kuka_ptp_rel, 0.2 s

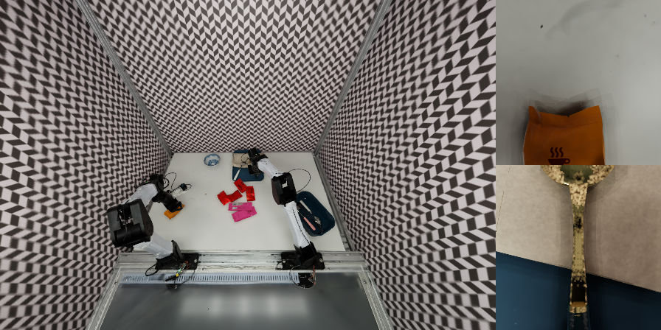R joints 22 147 128 -47 5 9, 545 -91 17, 38 6 -92, 21 -98 2, 13. L joints 21 92 58 -49 11 63, 281 376 58, 14 -15 -98, -68 -73 1, 78. Camera -112 -53 899, 63 1 -78, 0 -100 -1

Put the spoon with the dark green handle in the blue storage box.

R: PTP_REL {A1 -0.27, A2 0.29, A3 3.58, A4 -3.21, A5 -0.50, A6 -0.05}
R: GRIP(0.0)
L: GRIP(77.9)
